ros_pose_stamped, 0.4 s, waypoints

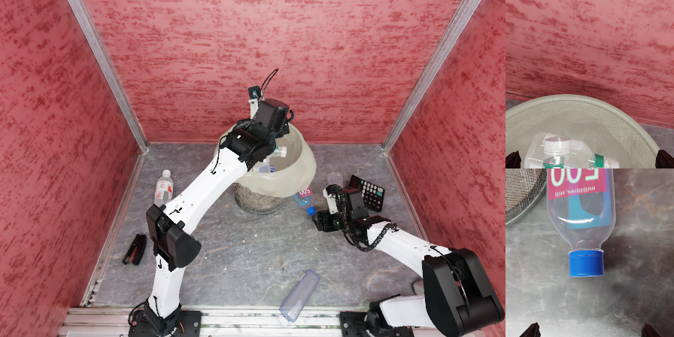R 322 -192 72, 54 29 -79, 25 -95 -18, 60. L 484 26 377, 92 -2 -38, 7 -97 23, 89. Camera -112 55 880, 63 0 -78, 1 -100 0
right_pose: {position: {x: 0.3222, y: -0.1924, z: 0.0717}, orientation: {x: -0.941, y: -0.092, z: -0.299, w: 0.127}}
right_gripper: {position: 0.0598}
left_pose: {position: {x: 0.4837, y: 0.0260, z: 0.3772}, orientation: {x: 0.825, y: 0.093, z: 0.552, w: 0.075}}
left_gripper: {position: 0.0890}

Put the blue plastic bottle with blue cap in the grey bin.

right_pose: {position: {x: 0.3597, y: -0.1766, z: 0.0486}, orientation: {x: -0.935, y: -0.092, z: -0.316, w: 0.134}}
right_gripper: {position: 0.0592}
left_pose: {position: {x: 0.4684, y: 0.0671, z: 0.3807}, orientation: {x: 0.850, y: 0.087, z: 0.515, w: 0.066}}
left_gripper: {position: 0.0896}
